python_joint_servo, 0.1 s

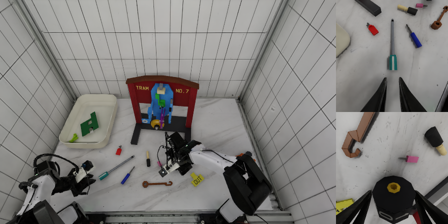R joints 38 90 52 -34 -1 -92, 257 -104 41, 23 20 -95, 73 61 31, 85. L joints 36 60 25 -53 42 87, 172 292 50, 42 -52 -75, -78 -62 -1, 24. Camera -120 -62 880, 64 0 -76, 0 -100 0
right.servo_j([0.659, 1.576, 0.911, -0.590, -0.020, -1.604])
right.gripper.move(0.085)
left.servo_j([0.635, 1.047, 0.439, -0.920, 0.731, 1.522])
left.gripper.move(0.024)

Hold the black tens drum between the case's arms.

right.servo_j([0.660, 1.576, 0.911, -0.589, -0.020, -1.604])
right.gripper.move(0.045)
